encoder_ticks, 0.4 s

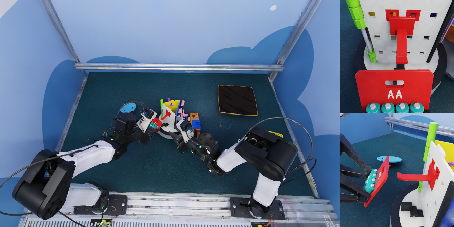R joints 51 105 26 70 1 0, 286 22 116, 66 73 -17, 74 -67 0, 30. L joints -25 76 27 15 13 10, 308 118 108, 63 -55 -54, -66 -75 -1, 42. Camera -123 27 847, 57 2 -82, 2 -100 0
2629,3246,2344,2841,2060,2050,30,1758,2913,2352,2222,2198,2158,42

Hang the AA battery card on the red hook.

2629,3246,2344,2841,2060,2049,30,1751,2926,2338,2282,2208,2164,30
